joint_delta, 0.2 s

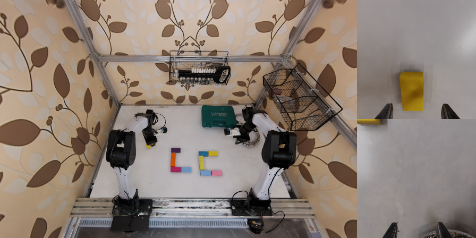R joints -4 113 88 -66 -11 -94, 369 -299 72, 0 20 -98, 100 -1 0, 40. L joints -9 113 84 -59 0 56, 367 248 53, 2 -1 -100, -90 -43 -1, 52. Camera -127 59 889, 63 1 -77, 1 -100 -1

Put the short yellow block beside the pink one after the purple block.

L517516496509497511501
